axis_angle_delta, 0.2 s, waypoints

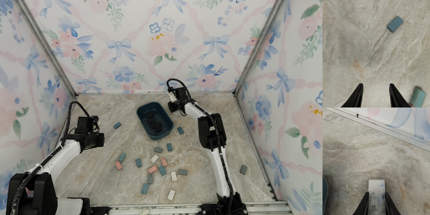R 617 -109 31, 60 31 -73, 46 -89 0, 23. L 332 293 102, 50 0 -87, -1 -100 -1, 37. Camera -113 -22 907, 63 -2 -78, -2 -100 0

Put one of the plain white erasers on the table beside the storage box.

right position: 0.8 -0.5 -1.0; rotation: 0.23 -0.90 -0.37 1.3; gripper: 1.2
left rotation: -0.60 -0.56 0.57 0.1; gripper: 3.7
